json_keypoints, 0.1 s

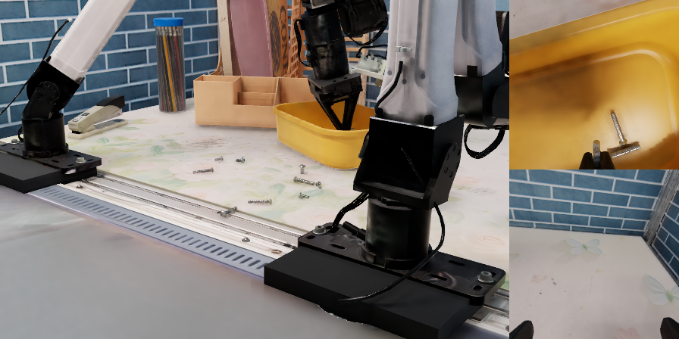R 367 -331 123, 98 -11 -18, -8 -99 15, 94. L 358 -23 52, 19 -15 -97, -66 -75 -2, 3. Camera -539 -562 296, 74 60 -30, 63 -78 0
{"right": {"points": [249.6, -318.0, 144.9, 371.4, -274.9, 114.2, 362.4, -386.8, 131.3]}, "left": {"points": [335.1, -5.1, 168.6, 350.6, -32.1, 52.1, 366.1, -14.6, 52.5]}}

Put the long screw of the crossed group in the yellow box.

{"right": {"points": [249.7, -318.1, 145.1, 371.4, -274.9, 114.5, 362.4, -386.9, 131.5]}, "left": {"points": [339.7, -0.9, 145.4, 354.8, -26.7, 28.8, 367.5, -11.2, 28.7]}}
